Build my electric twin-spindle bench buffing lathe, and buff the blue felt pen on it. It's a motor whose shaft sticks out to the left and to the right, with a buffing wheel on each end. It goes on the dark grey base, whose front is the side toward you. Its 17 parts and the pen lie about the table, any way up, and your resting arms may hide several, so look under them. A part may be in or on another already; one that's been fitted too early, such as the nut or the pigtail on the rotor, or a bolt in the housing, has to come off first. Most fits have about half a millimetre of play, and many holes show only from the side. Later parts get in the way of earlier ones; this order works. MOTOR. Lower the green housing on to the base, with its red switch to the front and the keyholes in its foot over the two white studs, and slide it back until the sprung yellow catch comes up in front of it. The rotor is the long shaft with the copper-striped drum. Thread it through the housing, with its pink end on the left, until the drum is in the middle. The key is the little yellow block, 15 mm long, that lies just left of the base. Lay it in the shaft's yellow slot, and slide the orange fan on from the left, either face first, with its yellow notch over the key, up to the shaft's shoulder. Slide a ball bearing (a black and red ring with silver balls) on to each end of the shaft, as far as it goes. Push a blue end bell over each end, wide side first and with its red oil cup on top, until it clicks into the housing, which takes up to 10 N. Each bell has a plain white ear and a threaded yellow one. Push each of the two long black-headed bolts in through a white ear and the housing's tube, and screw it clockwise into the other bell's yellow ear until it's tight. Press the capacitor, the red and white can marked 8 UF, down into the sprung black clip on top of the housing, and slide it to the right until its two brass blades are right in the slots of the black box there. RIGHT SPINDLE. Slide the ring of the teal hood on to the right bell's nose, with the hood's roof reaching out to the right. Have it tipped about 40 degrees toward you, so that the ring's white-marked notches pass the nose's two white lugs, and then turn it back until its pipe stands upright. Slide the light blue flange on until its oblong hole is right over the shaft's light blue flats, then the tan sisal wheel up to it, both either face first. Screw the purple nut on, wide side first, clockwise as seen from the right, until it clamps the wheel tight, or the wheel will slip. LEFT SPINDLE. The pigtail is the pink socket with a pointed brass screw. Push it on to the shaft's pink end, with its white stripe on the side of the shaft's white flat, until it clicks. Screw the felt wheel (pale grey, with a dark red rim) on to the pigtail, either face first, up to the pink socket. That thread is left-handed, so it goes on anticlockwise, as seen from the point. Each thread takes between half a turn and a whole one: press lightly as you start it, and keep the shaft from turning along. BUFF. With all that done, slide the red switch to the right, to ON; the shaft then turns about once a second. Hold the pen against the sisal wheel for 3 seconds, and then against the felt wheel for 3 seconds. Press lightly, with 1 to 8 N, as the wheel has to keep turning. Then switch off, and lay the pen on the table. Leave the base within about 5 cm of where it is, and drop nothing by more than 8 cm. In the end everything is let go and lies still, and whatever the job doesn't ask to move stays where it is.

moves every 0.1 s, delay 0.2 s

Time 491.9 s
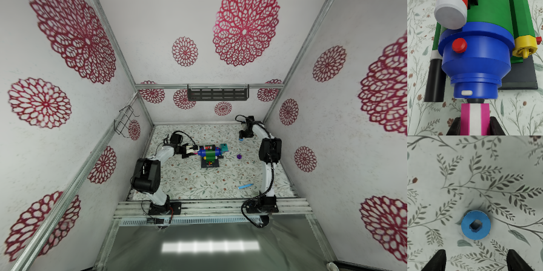C550 R584709417495594533599500514058 L479696368569568527507530405026

R500509504500499500500
R500519508501498500500
R498528510
R496534508499498500500
R496532505
R498526502
